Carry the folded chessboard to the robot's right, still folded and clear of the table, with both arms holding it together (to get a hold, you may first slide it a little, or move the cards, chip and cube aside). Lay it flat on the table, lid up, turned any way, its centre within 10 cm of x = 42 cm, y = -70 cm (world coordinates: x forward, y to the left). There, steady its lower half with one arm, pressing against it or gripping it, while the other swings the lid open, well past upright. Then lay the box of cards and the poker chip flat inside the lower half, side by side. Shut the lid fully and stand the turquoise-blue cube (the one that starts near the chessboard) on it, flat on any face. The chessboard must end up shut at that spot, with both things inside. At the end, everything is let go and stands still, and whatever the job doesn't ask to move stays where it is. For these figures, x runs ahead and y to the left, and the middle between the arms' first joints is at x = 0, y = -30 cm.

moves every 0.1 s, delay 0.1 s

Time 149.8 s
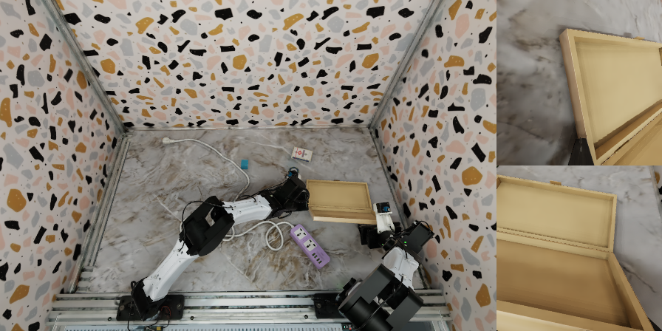C555 R603725343495566575599495510080 L553739372563568538577440478000

R510492511508493498500
R516494514507494498500 L500494498
R519492517507495497500 L499489499
R516486516508496495500 L493481501
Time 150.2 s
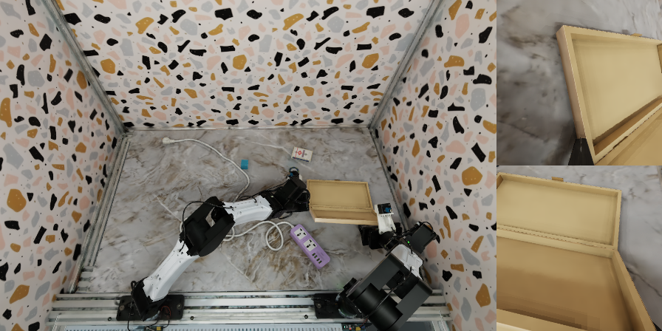C555 R605729345490566575599499514080 L555738370564567537576439477000

R513483513508496494500 L486473503
R509482510508497494500 L479470505507502504500
R509483509507497494500 L474468506514506506500
R508484508507498494500 L469475507520509508500
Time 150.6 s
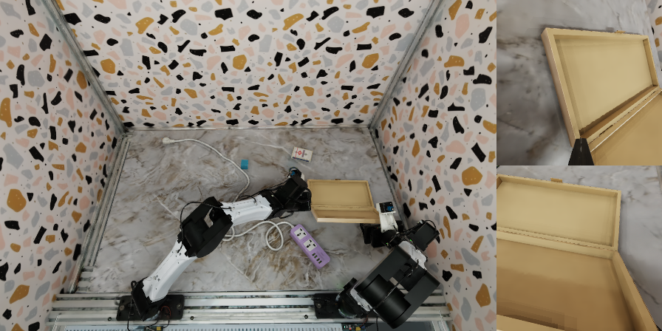C555 R607728346489565576599499515080 L554731369567565537574440471000

R508484508507498494500 L468483509523510509500
R507486507506499495500 L470487509524510509500
R506489505504499496500 L471486510525510509500
R504492503503500497500 L474484509526510508500
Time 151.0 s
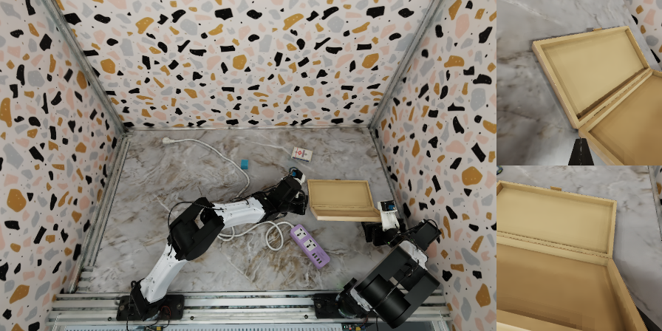C555 R608726348490561578598495517080 L550728366570561538571452448000

R502496501 L476482509527510507500
L480484506528510507500
R499502499 L482487504528510507500
R499503499 L485491500528510507500
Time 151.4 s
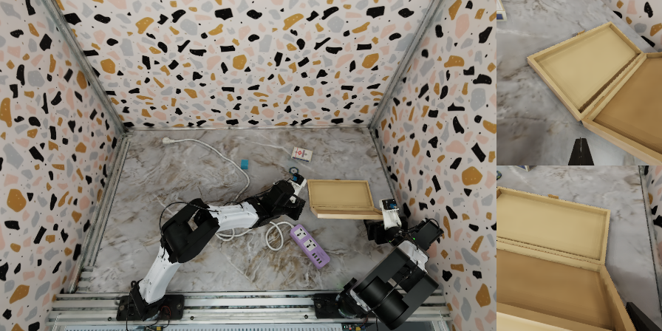C555 R609724348491560580598492517080 L547725364573554541563469428000

R499503498 L487492498528509507500
R499503498 L491492494528510506500
R499503498 L492492492528510506500
R498503499 L491490500521505504500
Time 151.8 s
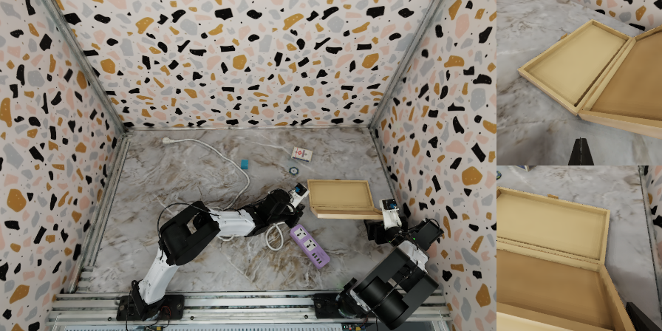C555 R609724348491560580598492517080 L548727358578547542551491415000

R498503499 L490490502519504504500
R499503499 L490489504518503504500
R499503499 L488493502517503504500
R499503499 L488495503513501504500
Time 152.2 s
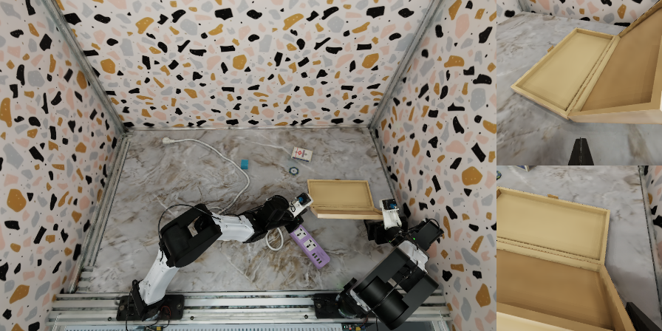C555 R609724348491560580598492517080 L549726355581542541543506410000

R498503499 L488496503512500504500
R499502499 L488495504512500504500
L488497502512501504500
L488499502512501504500
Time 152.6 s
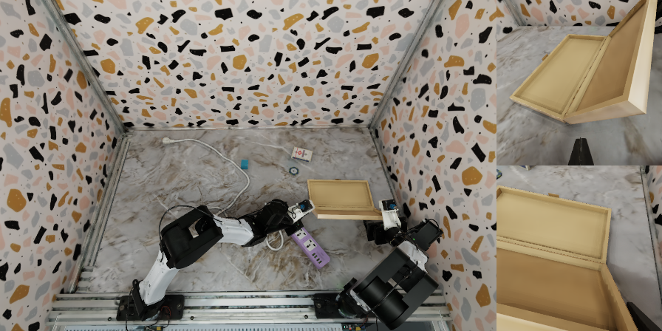C555 R609724348491560580598492517080 L549725353583538541537517409000

L488498503510500504500
L488499506507498503500
L487499508504497503500
L486501510502496503500
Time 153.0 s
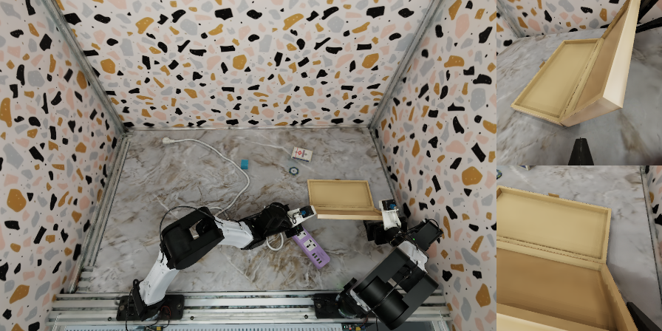C555 R609724348491560580598492517080 L550724351584535541534524409000

L485502510501495503500
L485503510501495503500
L485503510500495503500
L488502508500496503500
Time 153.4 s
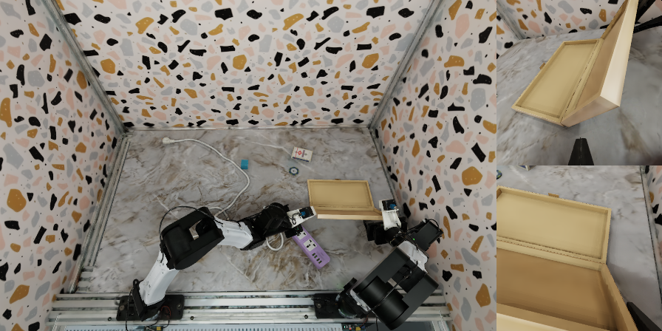C555 R609724348491560580598493517080 L549725351584536541533525409000

L491498508500496502500
L493499507500497501500
L495503504
L497507500
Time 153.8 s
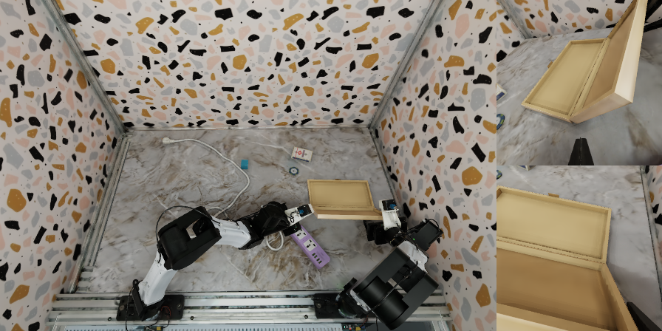C555 R609724348491560580598493516080 L547723353582535544536526411000

L499506499
L500504499
L500503499
L501503499
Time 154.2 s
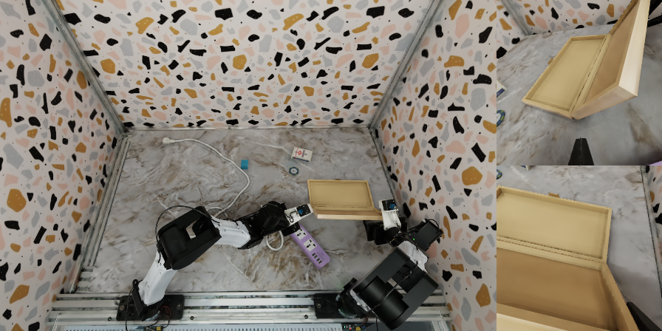C555 R609724348491560579598493516080 L547724353582537544536526411000

L501502499
L501502499
L501502499
L501502499
L501502499
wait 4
L502501500500500500540
L503502500500500501540
L506501500500500500540
L509501501500501500533
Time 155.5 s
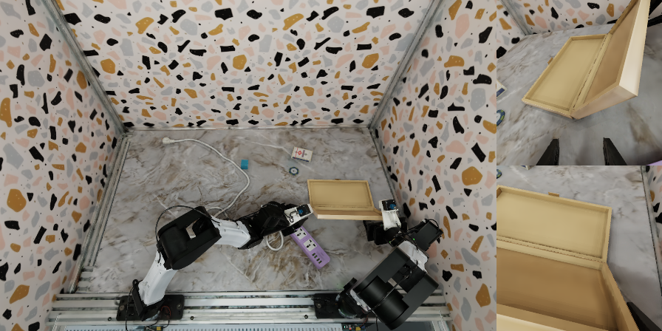C555 R609725348491560579598493516080 L547724353582537544536526411046

L516501501500501500526
L522501500500501500510
L528502499500502501500
L531503498
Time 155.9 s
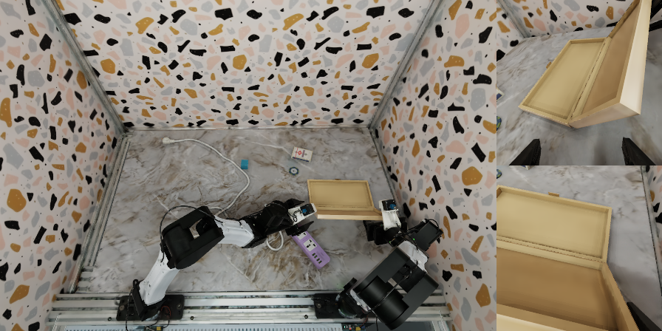C555 R609725348491560579598493516080 L552724354583536543535527410071

L531504499499501501500
L529505499499501502500
L521505500
L515504502
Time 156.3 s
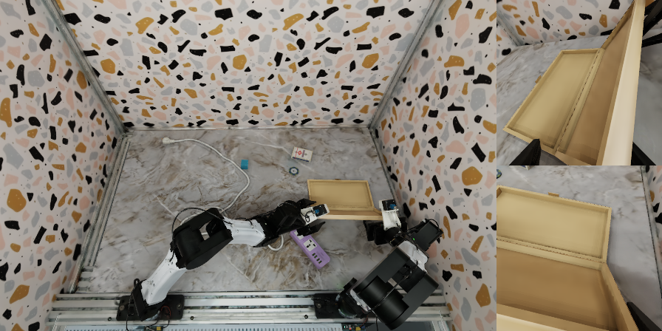C555 R609724348491560579598493516080 L562723353584535541533527410071

L507500507
L504496511
R500496494 L502494513
R499493487 L502493513
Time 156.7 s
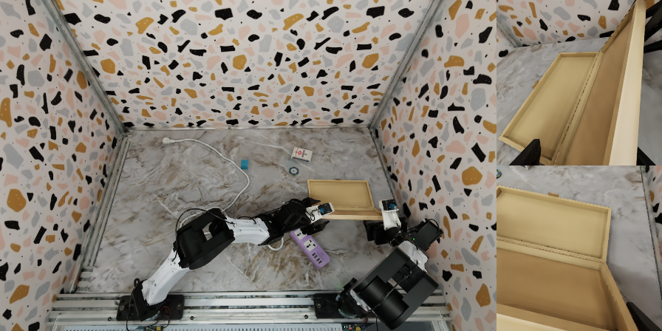C555 R609724348491560579598493516080 L564722354584536541533527409071

R499479482 L501496512
R496466480 L500498508
R492471486501496501500 L501500506
R487473498500496503500 L501500505
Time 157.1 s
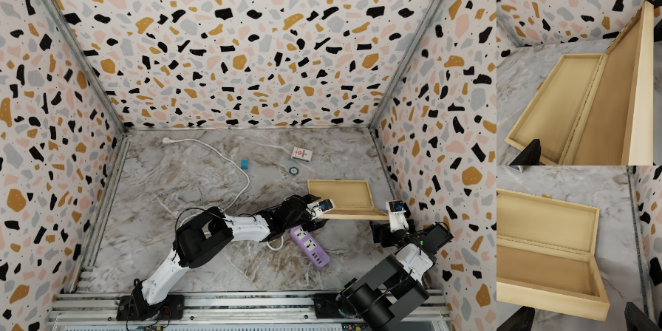C555 R613715343497560580599488512080 L564721356583537541533527409071

R483475509499496505500 L501499505
R485471515499497505500 L501498505
R483475523498501504500 L501498505
R481485528496505504500 L501499504
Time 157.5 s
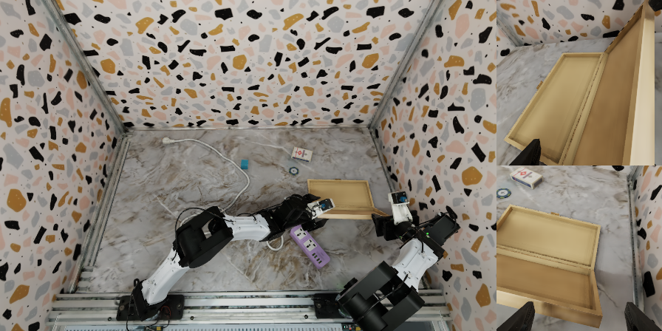C555 R609706349492559580598490517080 L564721357583538541533526409072

R478494530495507505500
R483497532495510503500
R488499534496513502500
R488503537496514501500
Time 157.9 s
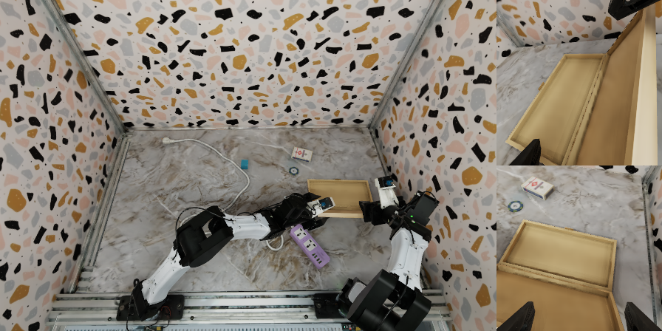C555 R598705359490564576598495517080 L564721357583537541533526409072

R497502526498512501500
R498500527499513500500
R496499531500513500500
R486499539499511499500
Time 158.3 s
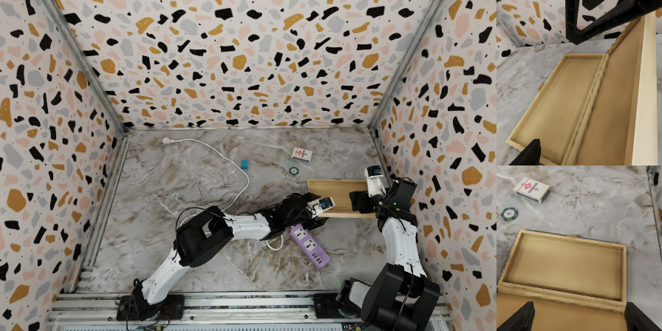C555 R594708367495569572600498510080 L564721357583537541533526409072

R492499529500509499500
R495498528500511499500
R493498530500512500500
R486500538499511500500
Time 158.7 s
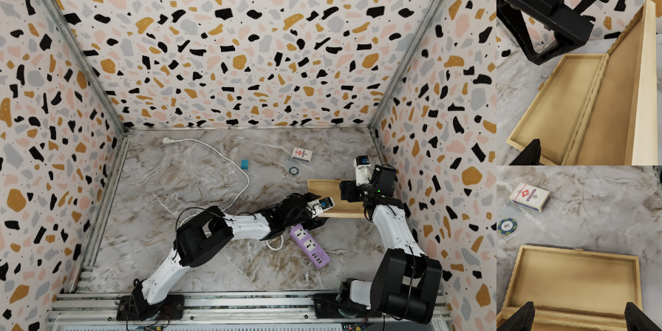C555 R588710376499572570600498504080 L564721357583537541533526409072

R490500528500508500500
R492500527500510500500
R490500530500510500500
R485501538498511500500
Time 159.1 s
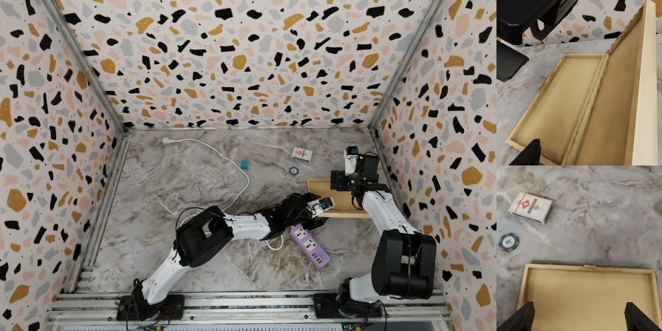C555 R583711386502574568600499498080 L564721357583537541533526409072

R479505538497510501500
R481507535496511501500
R483508532495511501500
R483509532495511500500
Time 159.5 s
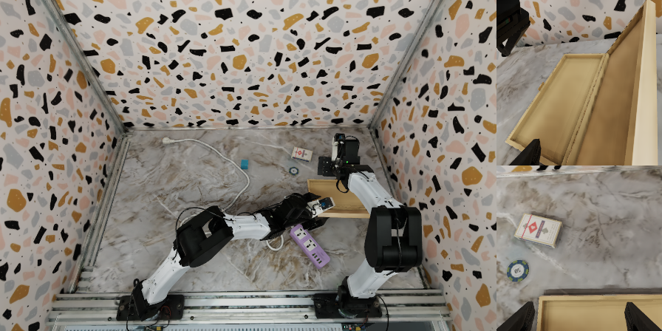C555 R573712400504576565600501492080 L564721357583537541533526409072

R483510532494511500500
R482512531493511500500
R482515529493511500500
R483517527493511500500
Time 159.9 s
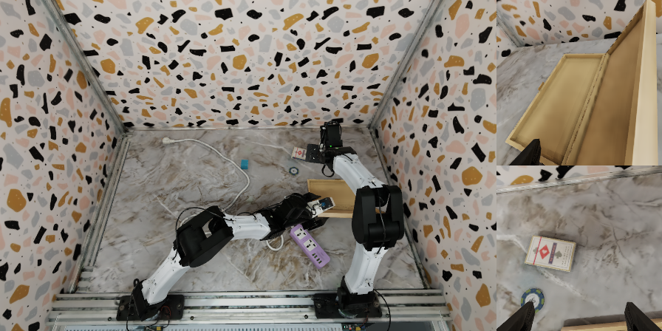C555 R565713413508578562599502485080 L564721357583537541533526409072

R485518524493510500500
R491516515493508499500
R494516510494507499500
R496515507494506498500
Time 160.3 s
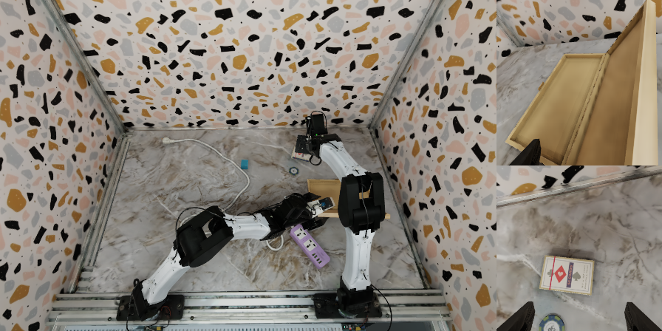C555 R560717422510581558598503479080 L564721357583537541533526409072

R495515509495505498500
R494515508496504498500
R496515505496504498500
R497513503496504498500
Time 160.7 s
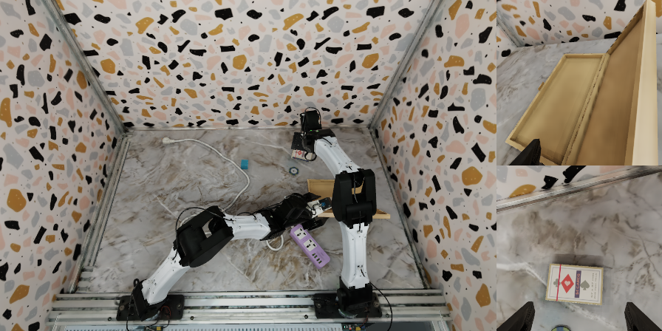C555 R557719426512582556597503476080 L564721357583537541533526409072

R498511504497504498500
R499511503497503498500
R499511503497503498500
R499512503496503498500
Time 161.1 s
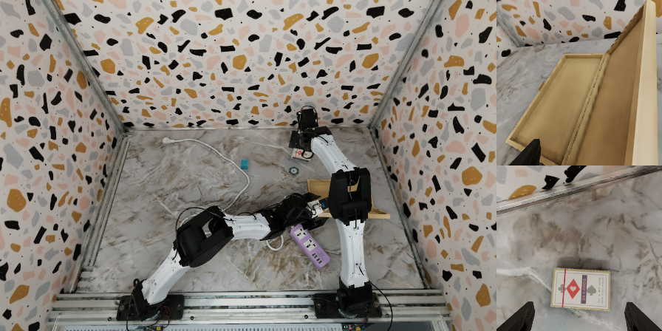C555 R555720428512583555596503474080 L564721357583537541533526409072

R499511501497502497500
R500510498497502497500
R502510495497501497500
R503509496498501497500
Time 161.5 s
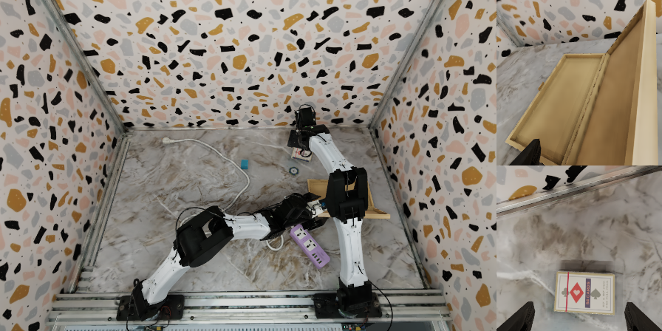C555 R554720429512583554596503473080 L564721357583537541533526409072

R503508497498501497500
R503509497498501497500
R502509497498501498500
R502508498
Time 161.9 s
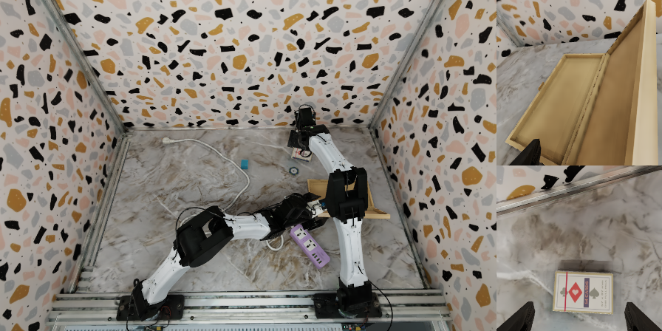C555 R555720429514583554596502472080 L564721357583537541533526409072

R501508498
R501507498
R500504498
hold
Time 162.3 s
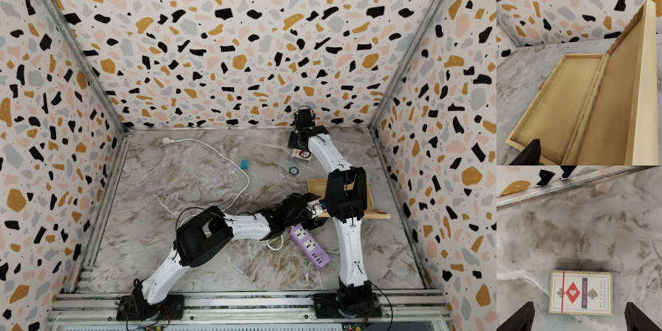C555 R555723429515584552596500472080 L564721357583537541533526409072

hold
hold
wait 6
R500511501500501500515
R500521502500502500515
